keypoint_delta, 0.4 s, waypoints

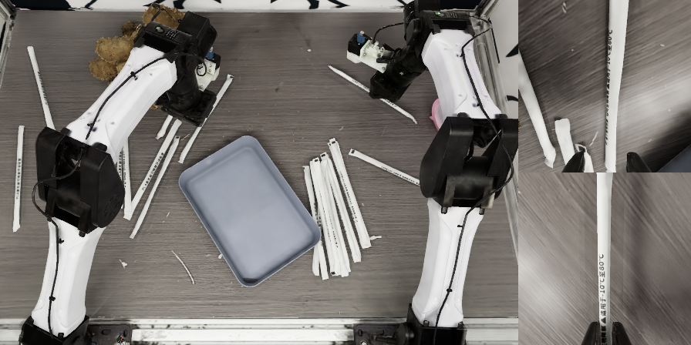R 256 806 458, -22 97 9, 60 6 79, 7. L -138 788 386, 0 100 -1, 90 -1 -44, 27. Camera 843, 0 95 32, 100 0 0

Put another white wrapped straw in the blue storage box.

R500473498503499515497497508 L506500498504499498496499503
